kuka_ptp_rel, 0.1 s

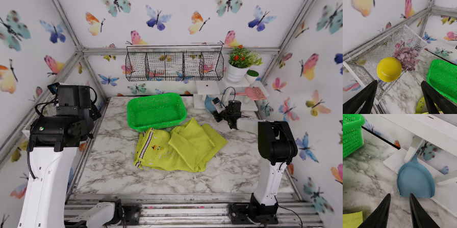R joints 3 122 75 13 -15 -28, 558 -232 81, 79 30 -54, 49 -84 24, 37. L joints -1 70 97 -70 -39 -26, 268 404 403, 59 62 -52, 69 -72 -7, 89. Camera -51 60 798, 63 0 -77, -1 -100 0

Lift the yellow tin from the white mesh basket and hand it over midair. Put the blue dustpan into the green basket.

R: PTP_REL {A1 0.04, A2 0.36, A3 0.70, A4 -0.58, A5 -0.05, A6 -0.36}
R: GRIP(35.6)
L: PTP_REL {A1 0.57, A2 0.49, A3 0.46, A4 -0.36, A5 -0.20, A6 -0.15}
L: GRIP(89.3)
